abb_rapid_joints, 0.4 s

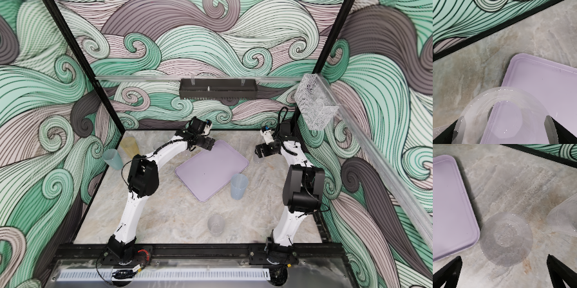R joints -8 107 84 -36 -16 -24, 468 -326 135, 54 20 -82, 34 -94 0, 97. L joints -30 137 123 -35 -3 -1, 541 -11 122, 59 -30 -75, -48 -88 -3, 83. Camera -130 -64 879, 65 0 -76, 0 -100 0
T_ROB_R: MoveAbsJ [-7.9,107.0,83.5,-35.6,-15.9,-23.9], vmax, fine, tool0;
T_ROB_R: g_MoveTo 96.8;
T_ROB_L: MoveAbsJ [-29.7,137.2,123.0,-34.6,-2.7,-0.9], vmax, fine, tool0;
T_ROB_L: g_MoveTo 82.5;

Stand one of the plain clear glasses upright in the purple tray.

T_ROB_L: MoveAbsJ [-30.1,136.9,123.2,-35.0,-1.0,-0.8], vmax, fine, tool0;
T_ROB_L: g_MoveTo 71.9;
